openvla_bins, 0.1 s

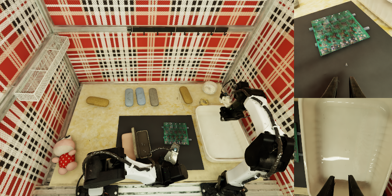R 420 113 848, -3 51 86, 99 -8 9, 20. L 130 307 830, 33 -21 92, 90 37 -23, 19. Camera 895, 1 -64 -77

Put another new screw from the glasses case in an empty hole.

128 128 128 128 128 128 55 129 130 131 128 128 129 56
